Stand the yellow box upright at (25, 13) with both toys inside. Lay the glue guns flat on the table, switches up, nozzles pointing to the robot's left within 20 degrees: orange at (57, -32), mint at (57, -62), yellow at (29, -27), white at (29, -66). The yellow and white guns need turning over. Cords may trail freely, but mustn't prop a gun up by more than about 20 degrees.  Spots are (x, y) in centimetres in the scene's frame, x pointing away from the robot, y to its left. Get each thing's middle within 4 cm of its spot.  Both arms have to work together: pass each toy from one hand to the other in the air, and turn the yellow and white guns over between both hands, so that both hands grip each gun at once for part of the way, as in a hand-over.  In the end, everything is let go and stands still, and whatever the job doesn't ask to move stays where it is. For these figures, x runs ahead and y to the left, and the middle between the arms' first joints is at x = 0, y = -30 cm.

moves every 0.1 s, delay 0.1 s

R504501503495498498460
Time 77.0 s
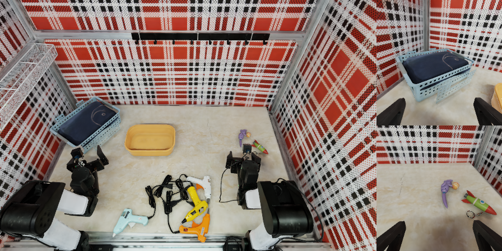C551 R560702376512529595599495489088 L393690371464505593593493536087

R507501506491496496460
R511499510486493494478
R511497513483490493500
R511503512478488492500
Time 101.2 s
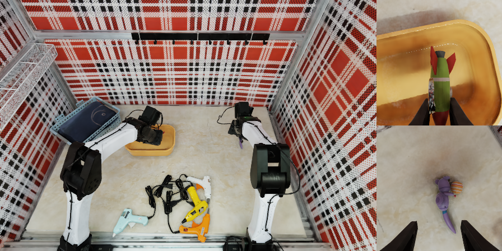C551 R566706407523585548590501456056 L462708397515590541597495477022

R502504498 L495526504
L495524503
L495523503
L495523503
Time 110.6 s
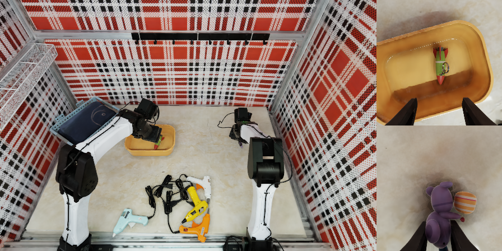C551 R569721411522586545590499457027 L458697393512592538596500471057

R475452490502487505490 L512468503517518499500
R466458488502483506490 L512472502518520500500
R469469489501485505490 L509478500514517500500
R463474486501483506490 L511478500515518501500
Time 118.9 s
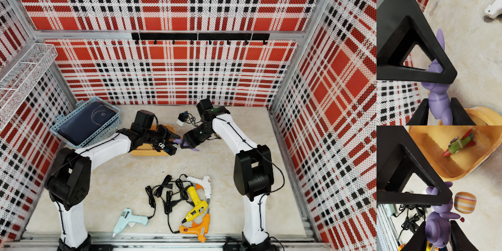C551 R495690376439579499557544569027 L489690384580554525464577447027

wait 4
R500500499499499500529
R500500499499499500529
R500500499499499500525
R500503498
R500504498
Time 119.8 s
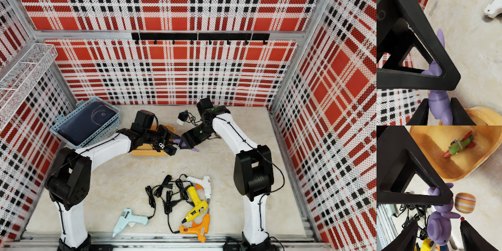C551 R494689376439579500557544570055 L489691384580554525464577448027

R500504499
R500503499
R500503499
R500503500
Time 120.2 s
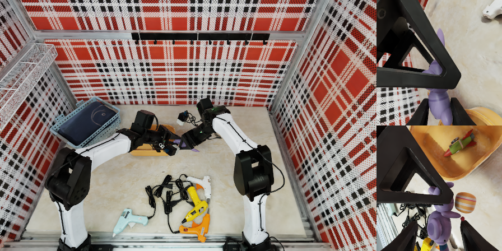C551 R495689376439579499556544570055 L489691383580555525464577447026

R508492500
R516482501
R527474504500502500500
R536473506499504500500
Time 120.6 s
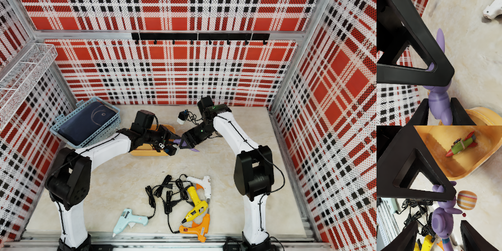C551 R496686376439579499555544571055 L489690383580554525464577448026

R535479503498504499500
R536486504498506499500 L492499503497496502490
R537492506497507499500 L483498507495493503490
R535496507498508499500 L480498508494491504490
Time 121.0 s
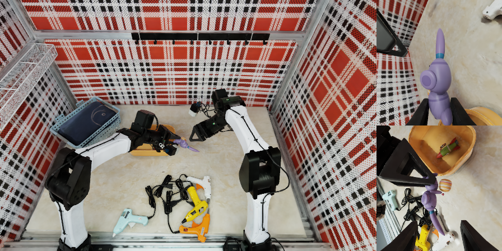C551 R507679379439579503560544567055 L489690383580555524464576447026

R535495511499509500500 L468497513492486506490
R534498512499509500500 L457496517490482508490
R525498509500507500500 L462495515492484507490
R506502495501501498500 L459493515491483508490
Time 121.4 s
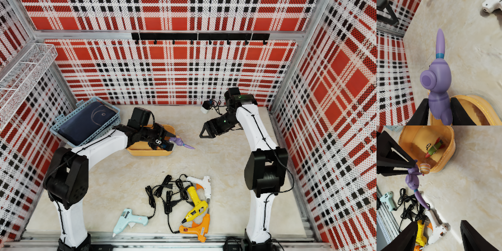C551 R518678383440579508566544561055 L482691387575561527466570437026

R488508482501496497500 L457492513490482509490
R484508479501495496500 L463491511492484507490
R480505476505494495500 L461494511492484508490
R481503476508494494500 L460497508490484508490
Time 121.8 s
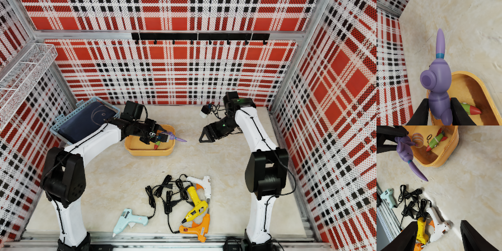C551 R516682378440580504565545562055 L472689391567567531471562427026

R480506473507494493500 L460495510490483508490
R477507473507494492500 L458497511490483509490
R477509475507494492500 L458503510488483509490
R478512474507494492500 L458508509487483510490
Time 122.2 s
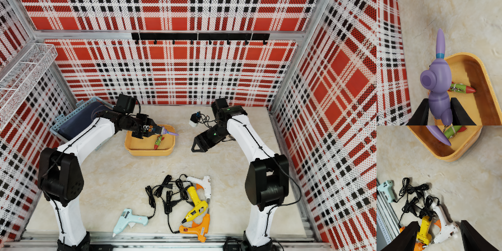C551 R507684368444583501559539570055 L463685395559573535478556420026

R478511474507495492500 L457511508486483510490
R478511474508495492500 L456511507486482510490
R478510475508495492500 L456510507486483510490
R478510475508496493500 L458517507487483510490
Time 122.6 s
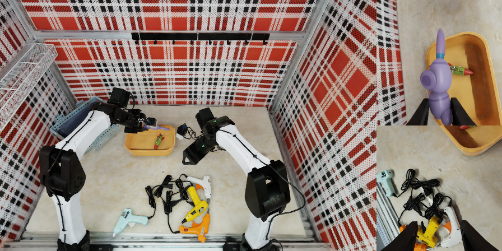C551 R498688357450587498553532578055 L452684400549580535487546412026

R479510476508496493500 L460525507487484510490
R479511476508496493500 L461532505486484509490
R478511476508496493500 L470536504489487508490
R478511476508496493500 L477537503493490506490
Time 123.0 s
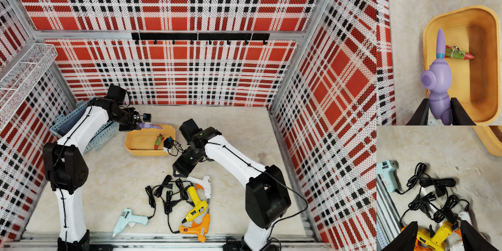C551 R488692346456590497546526585055 L443690403539586532497536407026

R478511477508497493500 L484537501495493505490
R478510477508497493500 L489536502497495504490
R478511477508497493500 L490533504499496504490
R478512477507497493500 L491531505500496503490
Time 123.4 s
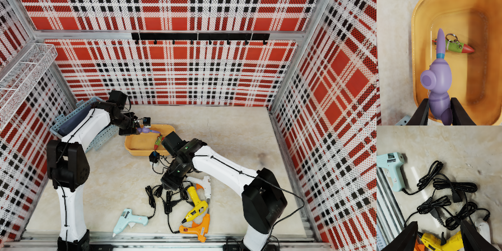C551 R479695336461592497538519590055 L441699403535589529500531405026

R479516476507497492500 L492527504500497503490
R478519477506497492500 L493525505500497503490
R477520477506497492500 L493523504500497503490
R476519478507497492500 L493522503500497503490
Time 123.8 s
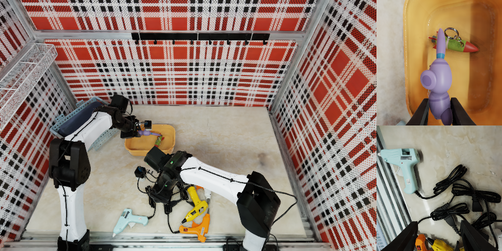C551 R471699324467595498530513595055 L441704404535589530500532405026

R475514481508497494500 L493521501499497503490
R476510485508498495500 L493520501499498503490
R482507492507500497500 L493518500499498503490
R486507496506501497500 L493517499499498503490
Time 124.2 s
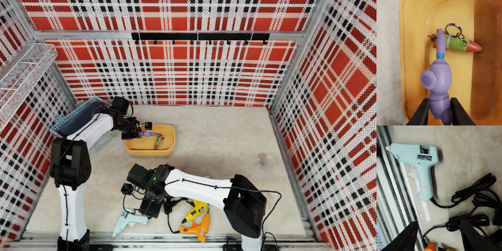C551 R463703315474597498522507597055 L441708405535589530501532405026

R489506497505501497500 L493515498499498503490
R489506497505501497500 L493514499499498503490
R491506497505501497500 L493514499499498503490
R494506498504502497500 L493514498498498503490
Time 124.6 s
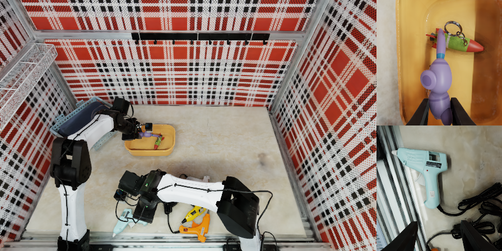C551 R458704312476597500519505598055 L441709405535588531501533405026

R495505499504502497500 L493515498498498503490
R495505500504502497500 L493515497498498503490
R496504501504502497500 L493514497498498503490
R499504503503502498500 L493515497498498503490
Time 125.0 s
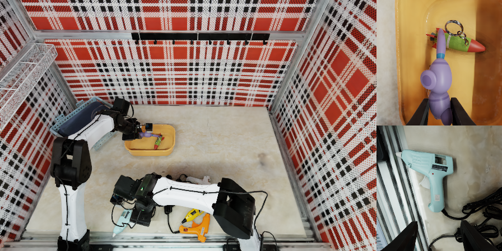C551 R456705309477597501517503598055 L441710405535588531501533405026

R501504504503503498500 L493516498498498503490
R501503505503503498500 L493516498498498503490
R501503505503503498500 L493515497498498503490
R501503505503503498500 L493514497498498503490
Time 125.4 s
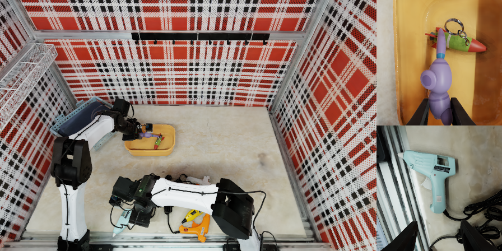C551 R456705309477597501517503599055 L441710406535588531501533405026

R501503504502503499500 L493512497498498503490
R500502503 L493512497498498503490
L493512497498498503490
L494510497498498503490
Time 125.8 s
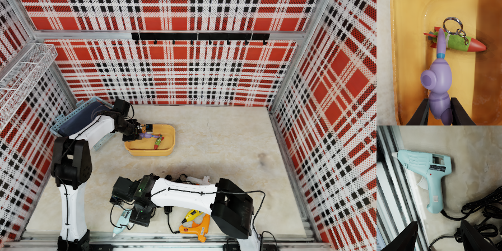C551 R456706310479598503519501598055 L441711405535589531501532405026

L495508499499498502490
L494507498499498502490
L495506498
L496504497
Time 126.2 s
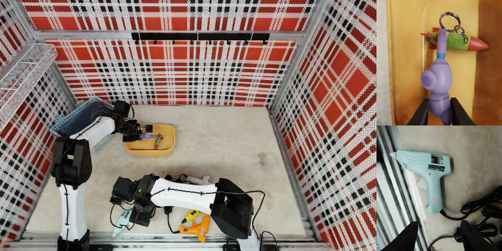C551 R456706310479598504520501598055 L441713405534589531502533405026

L496503497
L496502497
L497502497
L498502497
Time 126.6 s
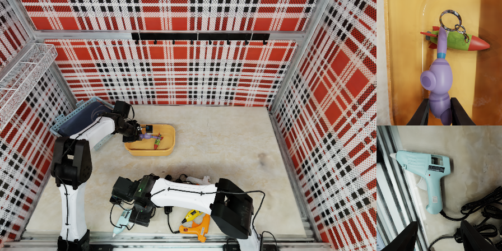C551 R456706310479598504520501598055 L440713405533589531502533405026

L498502497
L498501498
hold
hold
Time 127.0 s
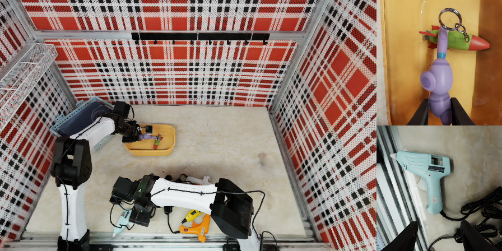C551 R456706310478598504520501598055 L439714405532589531502532405026

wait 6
R498509497500499500500 L501499501500500500524
R496518494500498500500 L501498501500500500524
R495526492 L501498501500500500521
R496529493500498499500 L504495505
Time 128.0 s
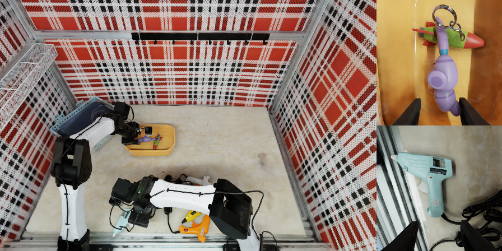C551 R455709309478598504519501598055 L438715403531591528502529404048

R496526496 L503479505503501498500
R495521499 L502465504503501498500
R496517500 L500454499
R497514500 L499448494
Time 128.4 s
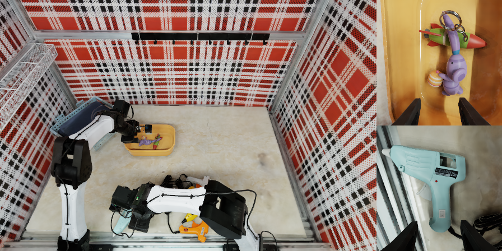C551 R454717308479598503517501599055 L438711405531591529503530405048

R499512500 L499446491
R500510500 L507446481499501500500
R500510500 L514448471496501501500
R501510500 L518455465494501502500
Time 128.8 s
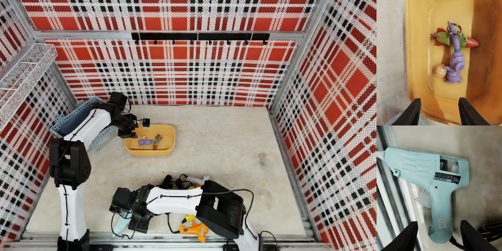C551 R453719308478597503517501599055 L437700403530591527503528404048

R502510499 L524469461492501503500
R503509499 L527481460492501503500
R503508499 L524489462492500503500
R502506499 L519490468494499502500
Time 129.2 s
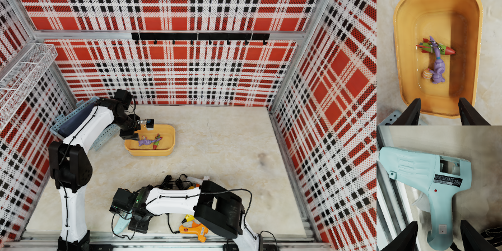C551 R452721308478597503517501599055 L444695394527595519500519402048

R502506499 L514491473495498502500
R503506499 L512490477496498502500
R503506499 L511490480497499501500
R503506499 L510489482
